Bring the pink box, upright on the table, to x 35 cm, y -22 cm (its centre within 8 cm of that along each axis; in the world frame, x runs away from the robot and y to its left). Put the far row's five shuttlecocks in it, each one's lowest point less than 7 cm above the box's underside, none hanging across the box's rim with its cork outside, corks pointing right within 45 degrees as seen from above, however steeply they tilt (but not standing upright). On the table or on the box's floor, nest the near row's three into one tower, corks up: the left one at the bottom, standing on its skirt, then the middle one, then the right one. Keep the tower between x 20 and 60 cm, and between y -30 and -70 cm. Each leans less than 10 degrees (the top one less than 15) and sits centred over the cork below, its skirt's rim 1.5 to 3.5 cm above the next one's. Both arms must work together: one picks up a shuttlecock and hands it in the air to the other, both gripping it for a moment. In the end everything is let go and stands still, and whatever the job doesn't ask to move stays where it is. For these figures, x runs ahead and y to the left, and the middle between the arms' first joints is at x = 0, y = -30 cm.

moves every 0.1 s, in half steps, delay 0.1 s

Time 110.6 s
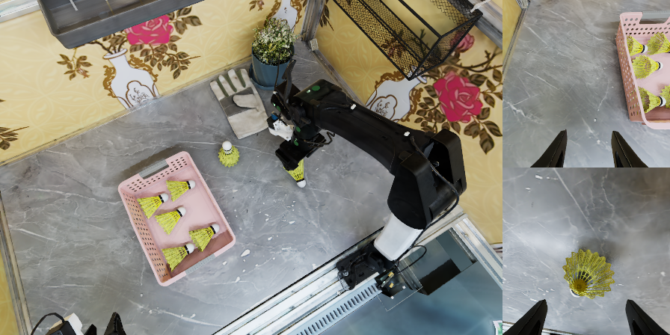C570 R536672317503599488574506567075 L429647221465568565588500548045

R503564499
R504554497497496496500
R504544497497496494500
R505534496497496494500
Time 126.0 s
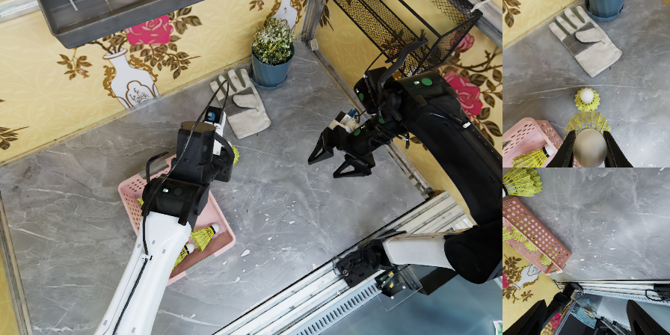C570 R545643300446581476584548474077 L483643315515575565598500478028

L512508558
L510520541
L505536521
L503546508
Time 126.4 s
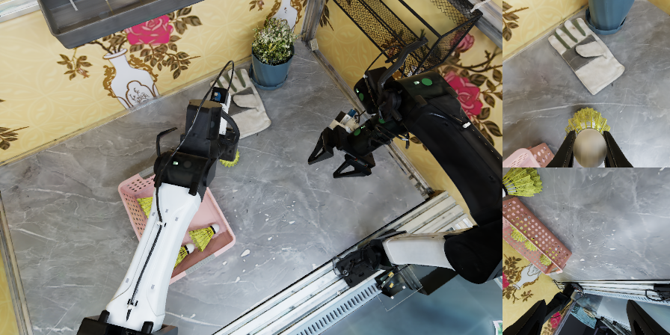C570 R545643300446581476584548474077 L485645325514575565598500478028

L501552503
L502554505
L503538508
L504512514508500497500
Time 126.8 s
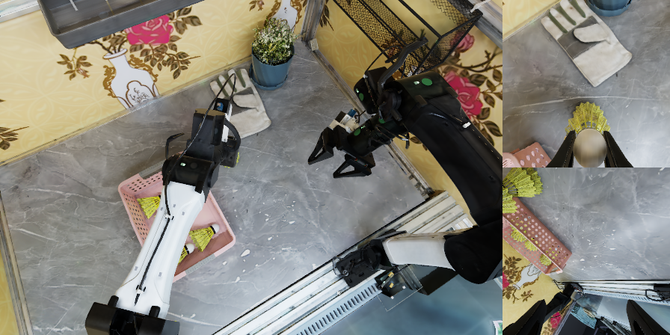C570 R545643300446581476584548474077 L485656324514578561598500478028

L504506514508500497500
L504504514508500497500
L504512509
L503514506
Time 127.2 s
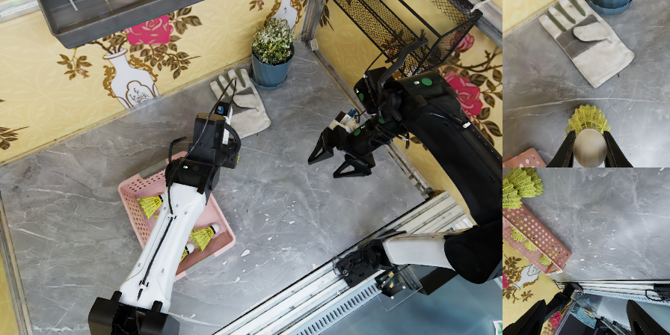C570 R545643300446581476584548474077 L485659325514577562598500479028

L504510509
L504510509
L504514509
L503516506
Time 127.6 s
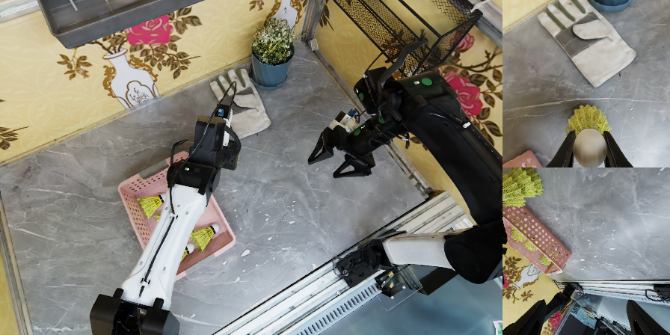C570 R545643300446581476584548474077 L485661325514576563598500479028

L503512506
L503508506
L503504506
L504506505
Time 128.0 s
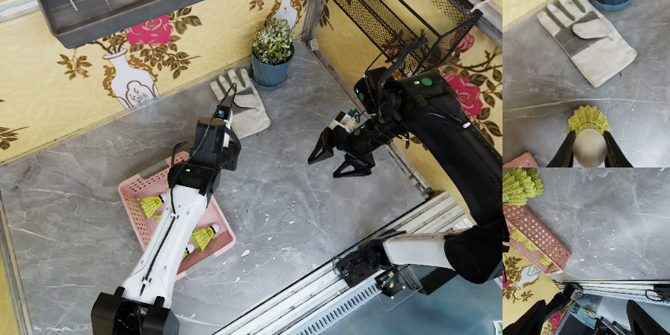C570 R545643300446581476584548474077 L485662325514576564598500479028

L503508504500502500518
L503506504500502500518
L503508504500500500511
L501506503
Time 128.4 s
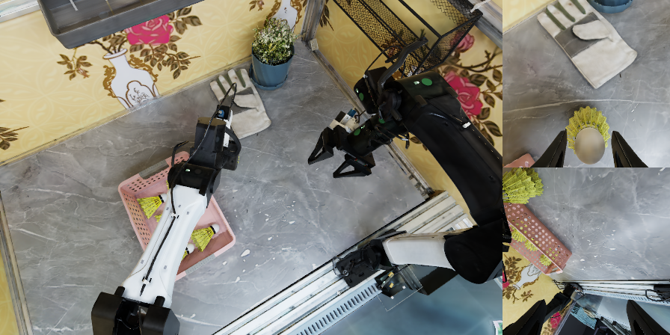C570 R545643300446581476584548474077 L485662325514576564598500479045

L502504501
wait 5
L499484493
L498470486
L489444460
L478418434
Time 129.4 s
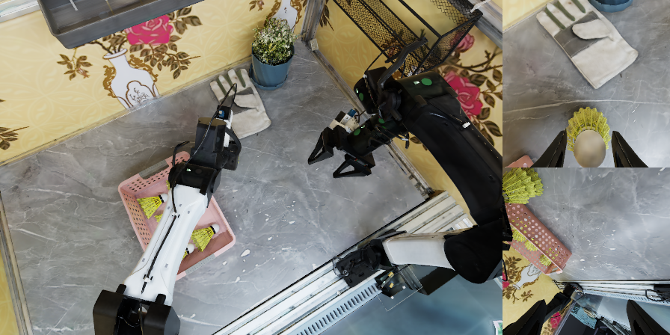C570 R545643300446581476584548474077 L485663325514576564598500479045

L456408398504496500500
L439404380510494498500
L424424365513490498500
L421440371514488498500
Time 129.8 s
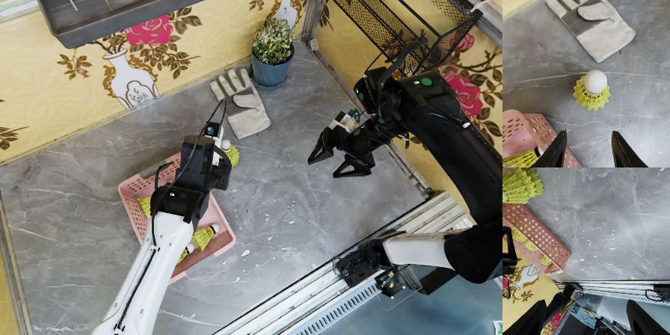C570 R545643300446581476584548474077 L478657308512578561598500481045

L422452373516486499500
L426454375516486499500
L424456374518484500500
L422458373516482499500
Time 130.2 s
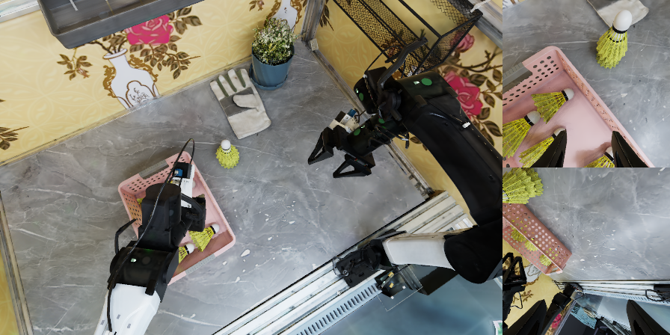C570 R545643300446581476584548474077 L466654284508577564599499488045

L421464371515480501500
L422472369512478502500
L424482361508474502500
L425490354504470502500
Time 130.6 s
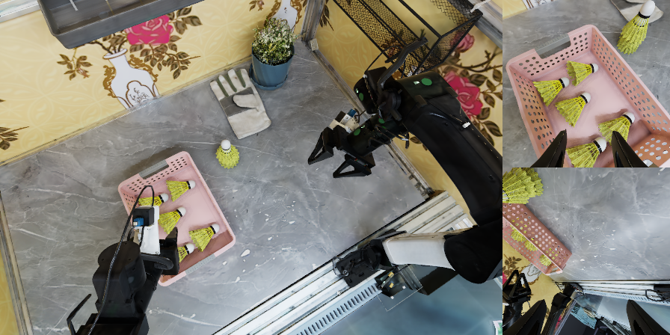C570 R545643300446581476584548474077 L452649263500570571600499501045

L424496352499464502500
L424504347497460501500
L426510348493452501500
L432518349491448500500
